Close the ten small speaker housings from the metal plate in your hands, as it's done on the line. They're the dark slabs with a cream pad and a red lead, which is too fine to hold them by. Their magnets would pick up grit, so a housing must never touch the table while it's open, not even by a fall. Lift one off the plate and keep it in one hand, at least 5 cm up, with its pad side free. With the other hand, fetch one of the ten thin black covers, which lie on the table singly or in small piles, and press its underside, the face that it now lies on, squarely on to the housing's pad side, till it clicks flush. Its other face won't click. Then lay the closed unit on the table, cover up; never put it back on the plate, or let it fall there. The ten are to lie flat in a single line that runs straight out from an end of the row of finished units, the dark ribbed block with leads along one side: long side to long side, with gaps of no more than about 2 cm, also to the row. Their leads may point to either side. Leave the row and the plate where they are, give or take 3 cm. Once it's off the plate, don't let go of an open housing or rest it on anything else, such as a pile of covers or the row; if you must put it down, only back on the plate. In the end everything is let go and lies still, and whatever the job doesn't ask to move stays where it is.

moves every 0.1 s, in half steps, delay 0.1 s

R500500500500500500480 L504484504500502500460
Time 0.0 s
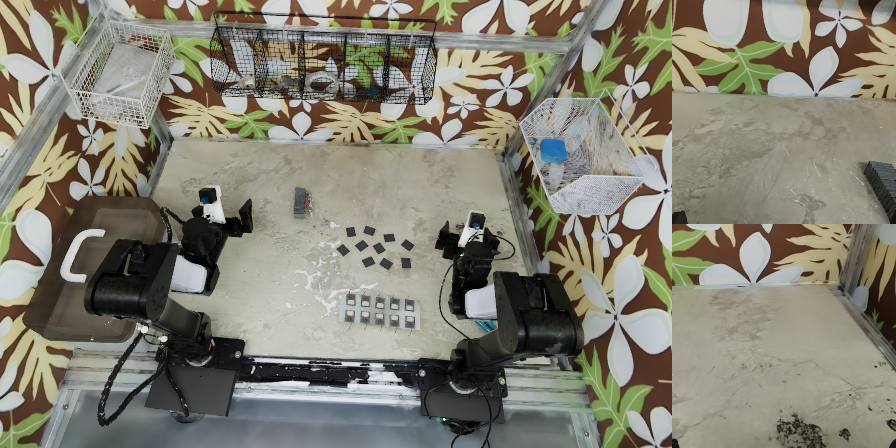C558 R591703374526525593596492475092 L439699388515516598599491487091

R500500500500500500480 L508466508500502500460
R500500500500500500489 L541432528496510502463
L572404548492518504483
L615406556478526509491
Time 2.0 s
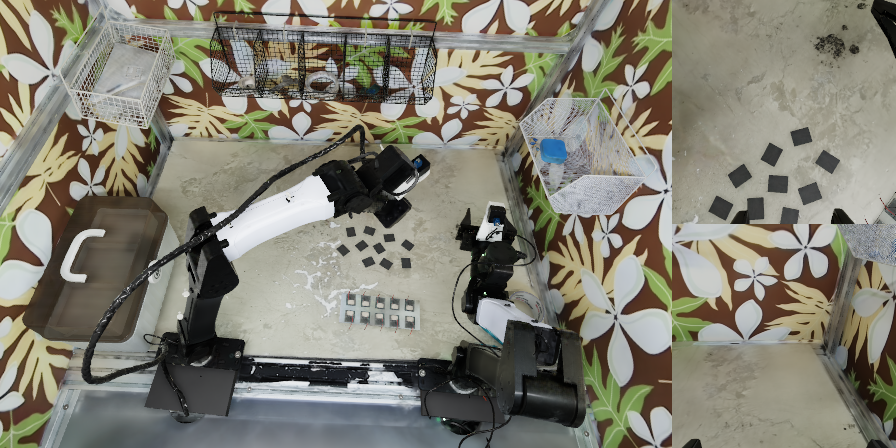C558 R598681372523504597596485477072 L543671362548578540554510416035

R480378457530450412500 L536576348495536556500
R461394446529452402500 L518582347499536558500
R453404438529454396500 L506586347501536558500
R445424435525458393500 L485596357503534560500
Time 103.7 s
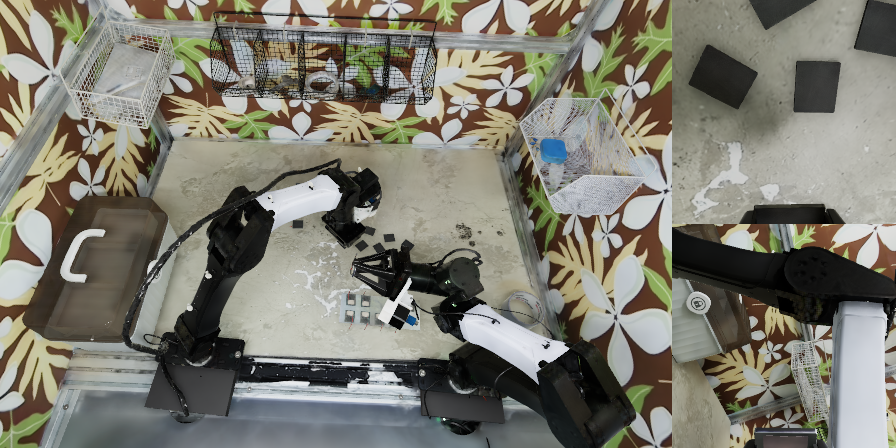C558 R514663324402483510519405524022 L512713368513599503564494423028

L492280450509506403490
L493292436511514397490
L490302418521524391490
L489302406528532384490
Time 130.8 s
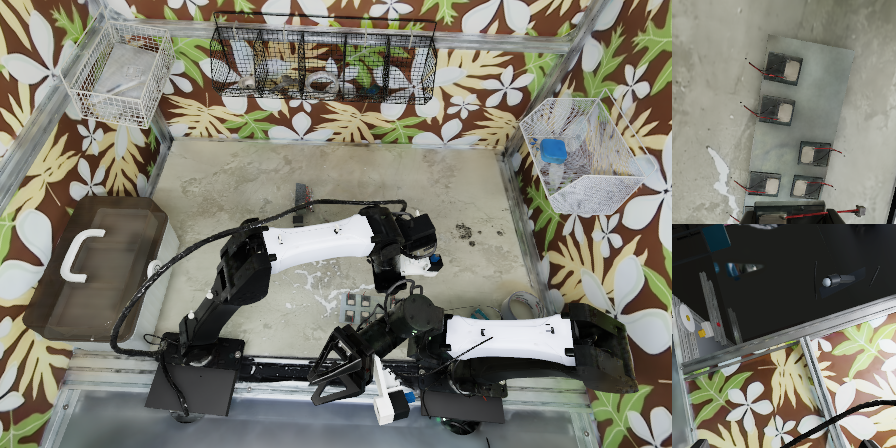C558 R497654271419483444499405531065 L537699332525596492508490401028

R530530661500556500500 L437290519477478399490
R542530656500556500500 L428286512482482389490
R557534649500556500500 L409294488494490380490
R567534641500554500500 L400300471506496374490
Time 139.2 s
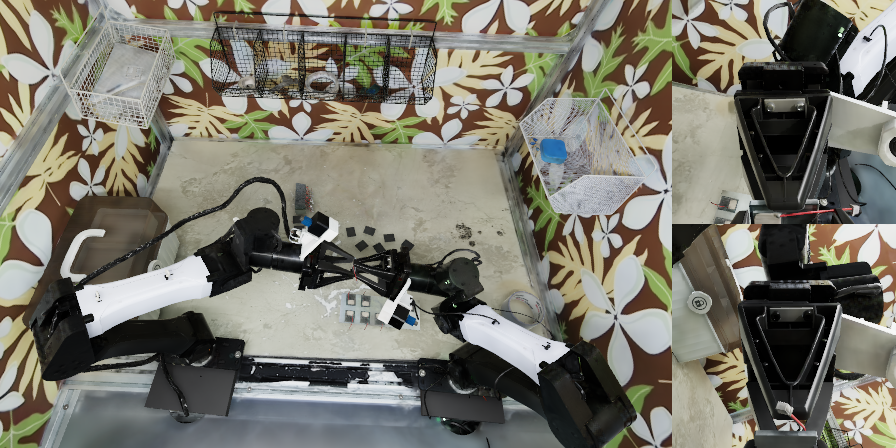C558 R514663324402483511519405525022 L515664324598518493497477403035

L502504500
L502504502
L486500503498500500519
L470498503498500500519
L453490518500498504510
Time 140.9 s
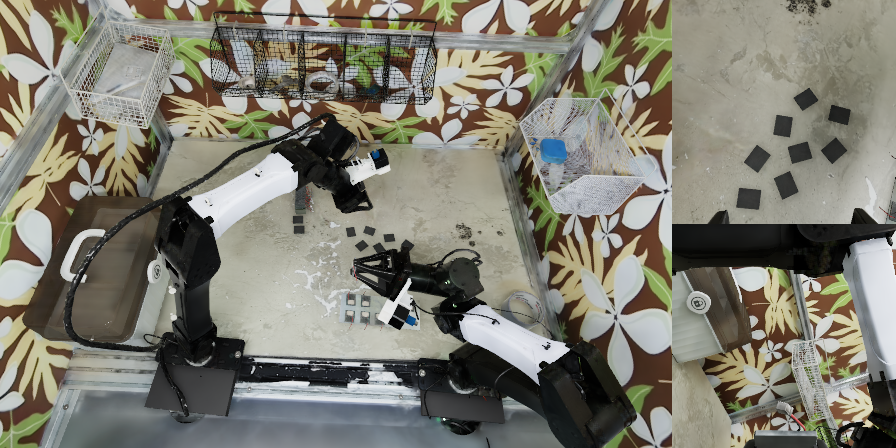C558 R514663324402483511519405525022 L524682378559579515526500403054

L473660553508516574500
L471634527503516556500
L477608511500512540500
L482572501499508526500
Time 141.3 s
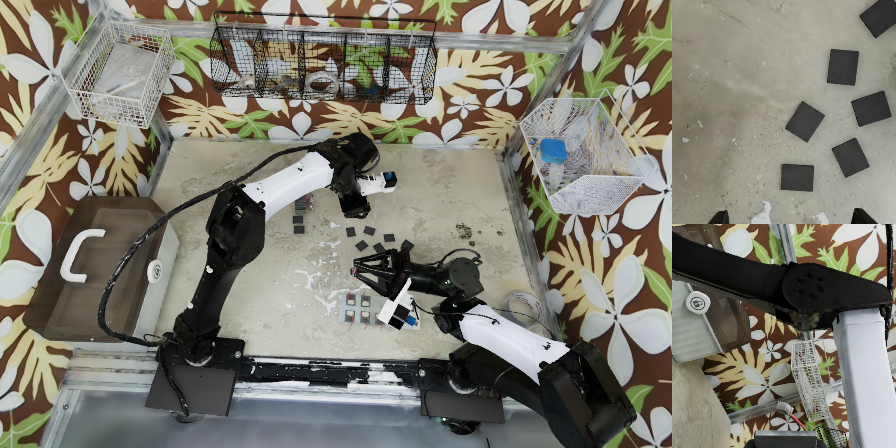C558 R514663324402483511519405525022 L522706387531594513518508402054

L490548500499506518500
L494532498499504512500
L494526498498504510500
L496518498498504508500
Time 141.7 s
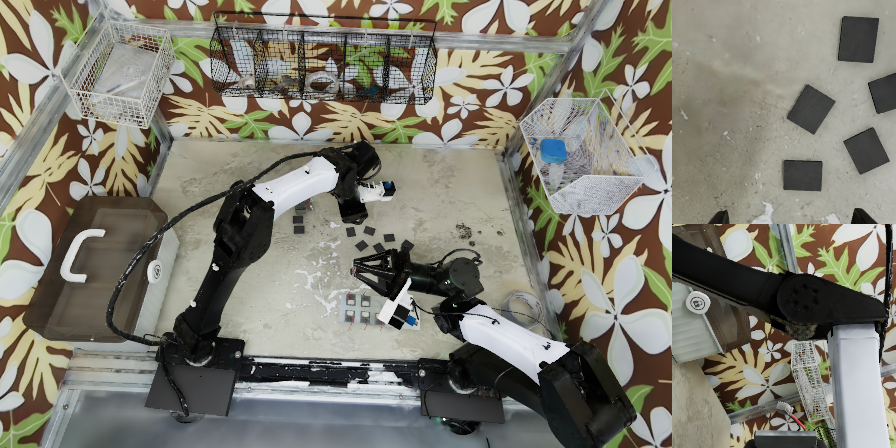C558 R514663324402483511519405525022 L520712387525596512516508402054

L496514498498504508500
L496514498498504508500
L496514498498502508500
L496512496498502506500
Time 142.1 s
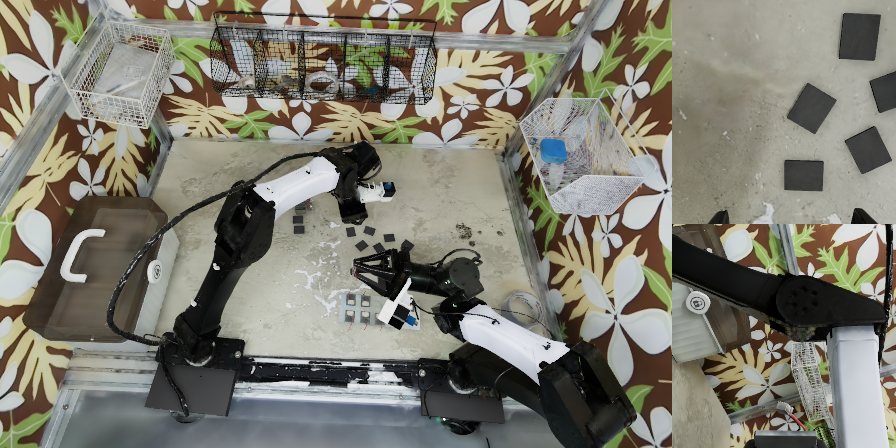C558 R514663324402483511519405525022 L520713387524596512515508402054

L498508496
hold
hold
hold
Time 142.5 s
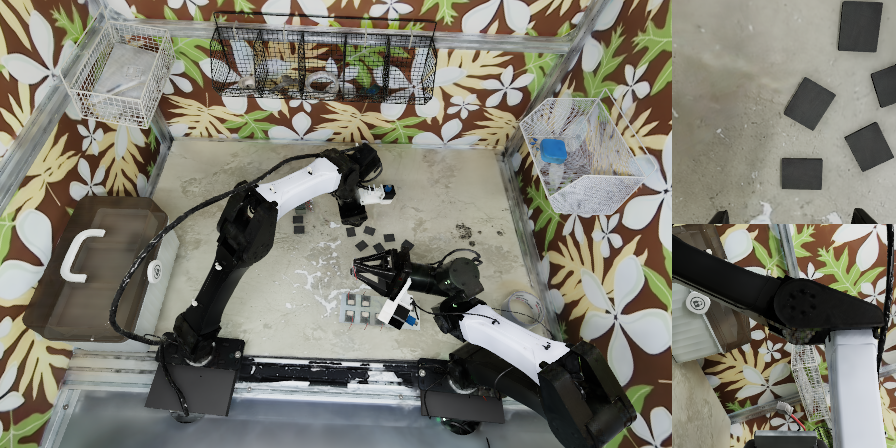C558 R514663324402483511519405525022 L520714387522597511514508401054

hold
hold
L500520500498500502492
L498538498494498506492
L496562496491498510500
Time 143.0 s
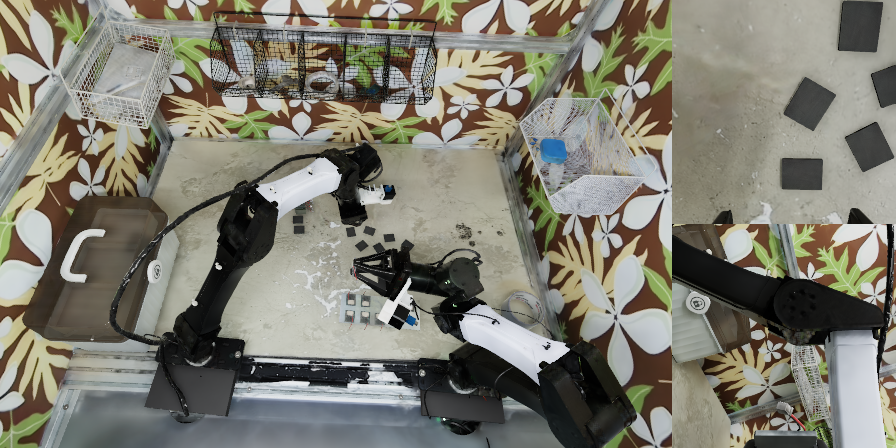C558 R514663324402483511519405524022 L520715387521597510514507401048

L494576492489498513500
L492566490489498511500
L492550492492498508500
L496530494494498504500
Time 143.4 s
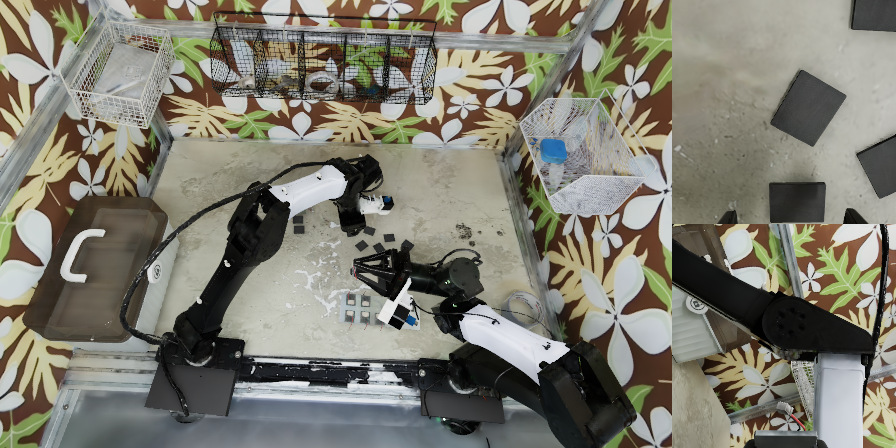C558 R514663324402483511519405524022 L519726386515599505514502401046

L496520496
L498516496496498502500
L496516496
L498518496
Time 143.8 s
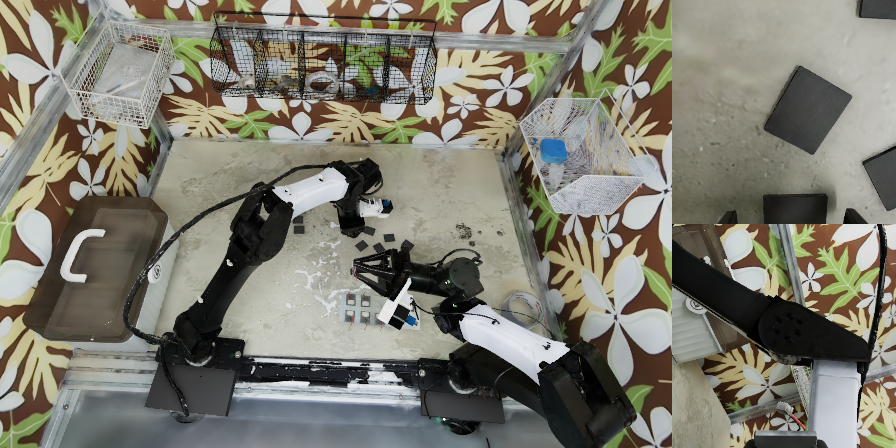C558 R514663324402483511519405524022 L518729385513599503514501401046

L498516496
L498512498
L498512498
L496512496
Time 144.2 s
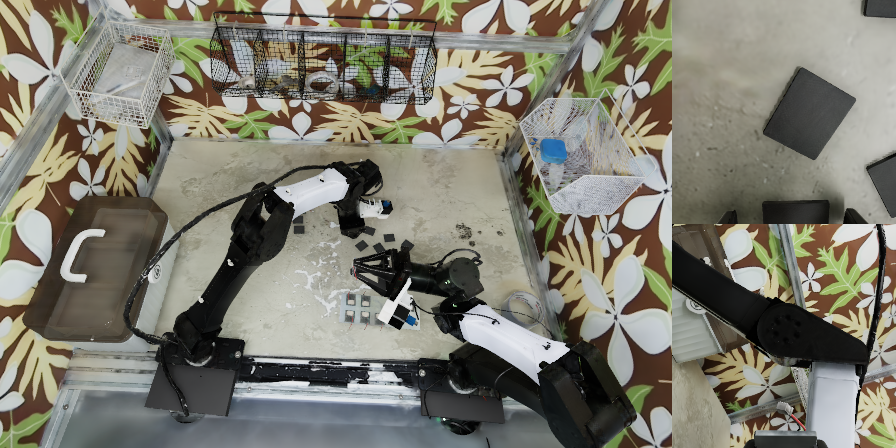C558 R514663324402483511519405524022 L518730385513599503514501401046

L496512496
L496512496
L496512496
L496512494
L496508496
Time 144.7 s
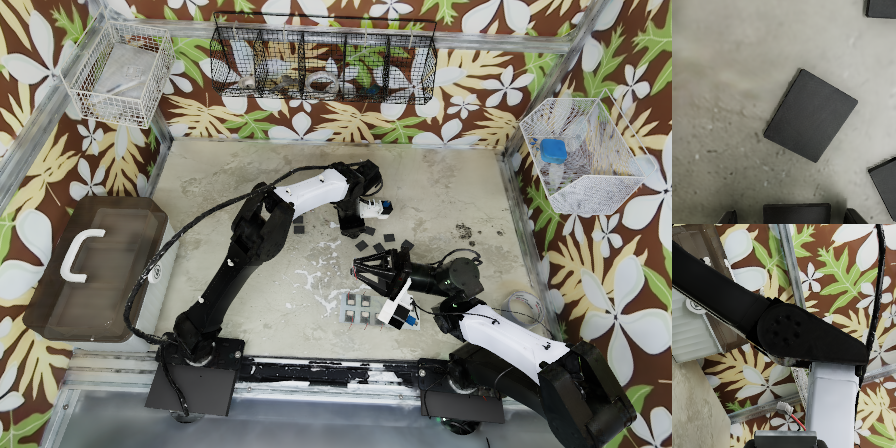C558 R514663324402483511519405524022 L518730385513599503514501401046

L498504498
L498504496
L498504498
L498504498
L498504498
L498504498
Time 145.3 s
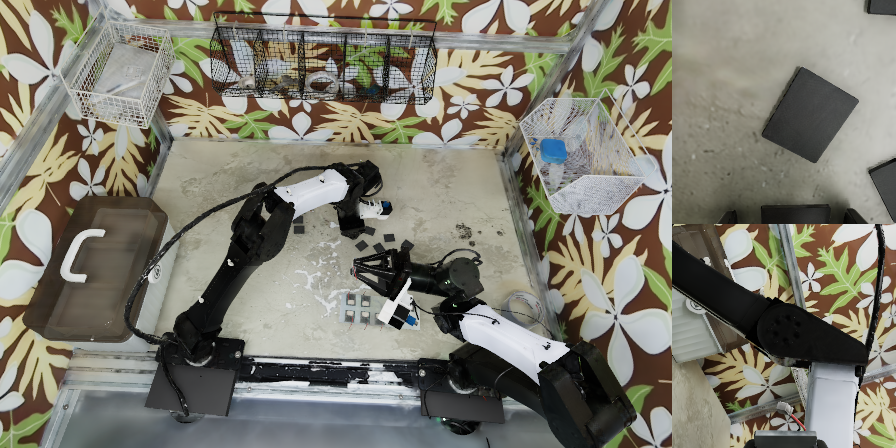C558 R514663324402483511519405525022 L518731385513599503514501401046

L498504498
L498504498
L498504498
L498504498
L498506498
L498508498
L498508498
L498506498
L498508498
L498506498
L498506498
L498508498
L498508498
L498508498
L498508498
L498508498
L498506498
L498508498
L498508498
L498508498498500502484
L498506498498500502484
L496508496498500502492
L496508496
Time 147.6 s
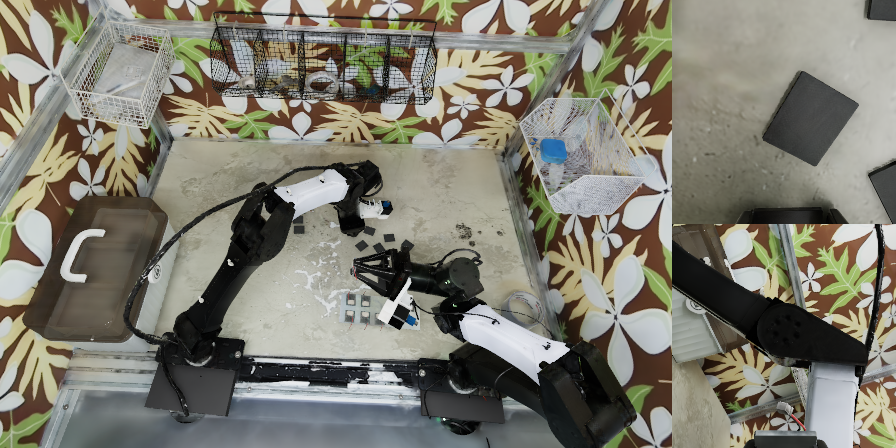C558 R514663324402483511519405525022 L518731385514599503514501401031

L496506496
L496506496
L496506496498500502494
L496506496498500502494
L496506496
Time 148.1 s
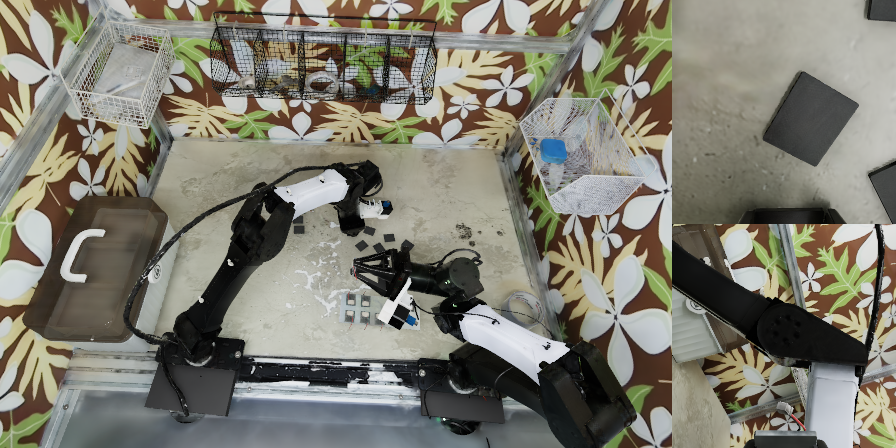C558 R514663324402483511519405525022 L518731385514599503514501401029

L494506496
L494506496
L498490500500500500487
L502474502504500498490
L506424506507498490490
L510374509509496484490
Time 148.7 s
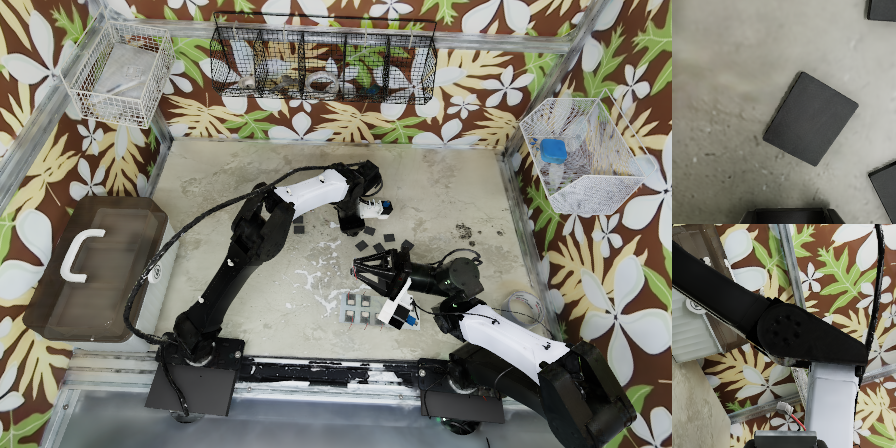C558 R514663324402483511519405525022 L518731385514599503514501401028

L512316505510488467490
L518258501513482449490
L516220493516476427490
L505218480514472417490
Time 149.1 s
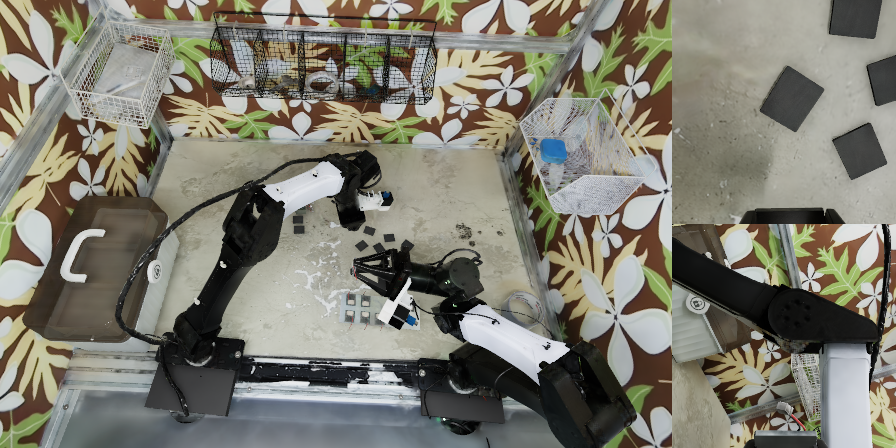C558 R514663324402483511519405525022 L519715384523597504520499402028

L494244458510476411490
L493264446507480406490
L486282423505488402490
L479282407509492395490
